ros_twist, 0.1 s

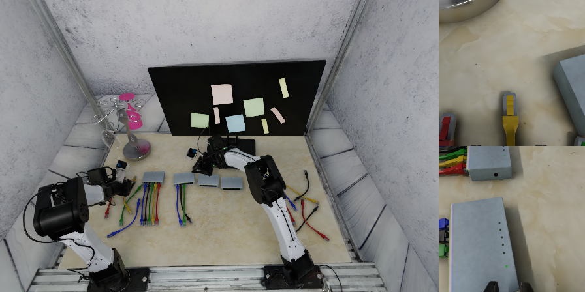R 445 67 53, 6 78 -62, 100 -8 -1, 14. L 395 377 27, 71 -18 -69, -25 -97 -1, 35. Camera -146 -47 877, 67 -1 -74, -1 -100 -1

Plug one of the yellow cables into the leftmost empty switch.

right_twist: {linear: {x: 0.000, y: 0.000, z: 0.000}, angular: {x: 0.00, y: 0.00, z: 0.00}}
right_gripper: {position: 0.014}
left_twist: {linear: {x: 0.006, y: 0.003, z: -0.021}, angular: {x: 0.00, y: 0.00, z: 0.00}}
left_gripper: {position: 0.036}
